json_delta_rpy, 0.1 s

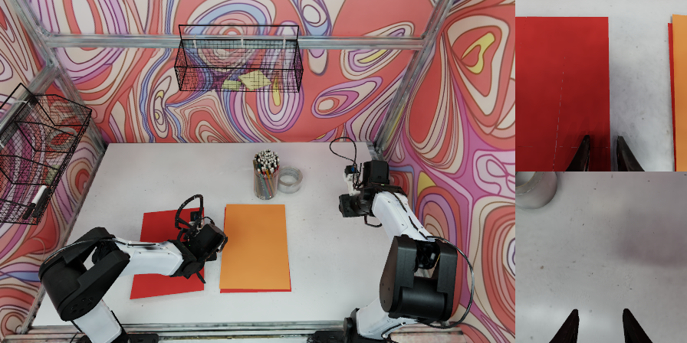R 362 -342 116, 45 6 -89, 12 -99 -1, 41. L 292 120 15, 63 6 -78, 11 -99 0, 24. Camera -131 -46 894, 63 -2 -77, -2 -100 1

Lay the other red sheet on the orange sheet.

{"right": {"grip": 0.46}, "left": {"position": {"x": 0.1, "y": 0.1, "z": 0.6}, "rotation": {"roll": -0.1, "pitch": -0.2, "yaw": 0.1}, "grip": 0.25}}
